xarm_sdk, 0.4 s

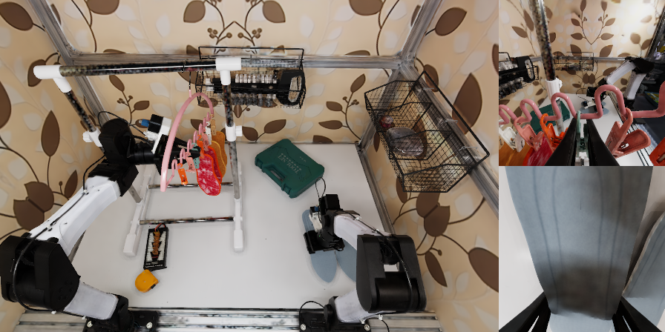R 244 -298 14, 13 2 -99, 19 -98 0, 71. L 335 83 389, 6 -100 0, -100 -6 2, 14. Camera -120 -65 887, 64 1 -77, 1 -100 0
right.set_servo_cartesian([243.9, -298.5, 13.8, 179.8, -7.3, 10.8])
right.set_gripper_position(645)
left.set_servo_cartesian([335.2, 83.1, 389.4, 103.7, -88.9, -10.2])
left.set_gripper_position(124)

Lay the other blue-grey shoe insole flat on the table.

right.set_servo_cartesian([243.8, -299.0, 15.1, 179.8, -7.5, 10.5])
right.set_gripper_position(617)
left.set_servo_cartesian([335.1, 83.1, 389.3, 103.7, -88.8, -10.2])
left.set_gripper_position(65)
